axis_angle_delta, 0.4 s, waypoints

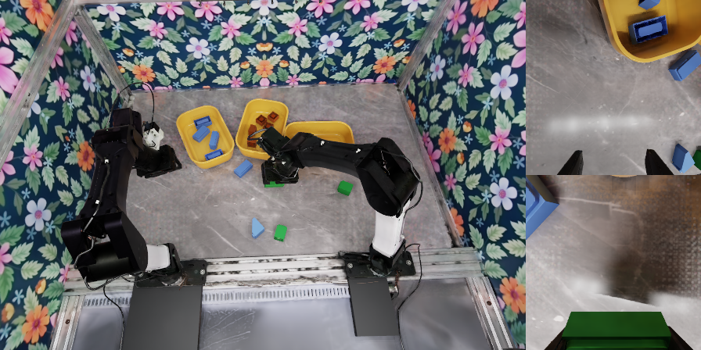R 278 -11 55, 13 22 -97, 9 -97 -20, 63. L 274 298 169, 26 -26 -93, 9 -95 29, 45. Camera -156 36 896, 48 -1 -88, -4 -100 -1

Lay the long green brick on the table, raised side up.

right position: -1.7 -1.8 -2.1; rotation: -0.76 0.57 -0.31 14.1; gripper: 2.2
left position: -1.5 2.5 -0.5; rotation: 0.95 0.07 -0.29 11.3; gripper: 4.6
